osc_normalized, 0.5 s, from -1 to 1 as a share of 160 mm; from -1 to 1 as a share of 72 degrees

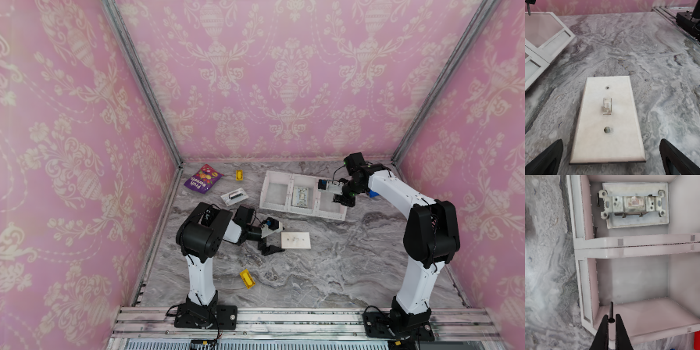R 413 -159 118, 22 28 -94, 97 -20 17, 5. L 273 58 40, 2 -93 -38, -100 -1 -2, 86. Camera -134 88 897, 65 5 -76, 5 -100 -3

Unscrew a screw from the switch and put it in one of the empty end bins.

[0.001, 0.003, -0.001, 0.002, 0.000, 0.001, 1.00, 0.004, 0.009, 0.051, -0.004, -0.018, 0.000, -0.88]
